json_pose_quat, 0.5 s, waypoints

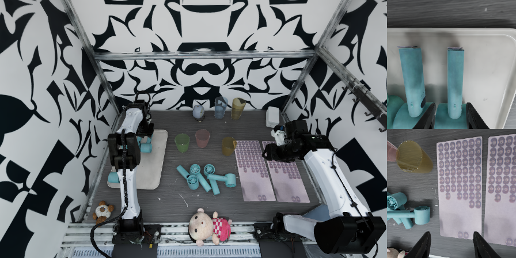R 267 -279 209, 36 18 -91, 0 -98 -19, 50. L 483 327 66, 9 3 -100, -6 -100 -3, 36. Camera -119 66 887, 62 -1 -78, -1 -100 0
{"right": {"position": [0.267, -0.279, 0.209], "rotation": [0.096, -0.978, 0.018, -0.183], "gripper": 0.050}, "left": {"position": [0.483, 0.327, 0.066], "rotation": [0.015, -0.998, 0.029, -0.046], "gripper": 0.036}}

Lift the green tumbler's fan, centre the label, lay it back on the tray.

{"right": {"rotation": [0.095, -0.978, 0.017, -0.184]}, "left": {"position": [0.485, 0.370, 0.085], "rotation": [-0.007, -0.998, 0.032, -0.057], "gripper": 0.037}}
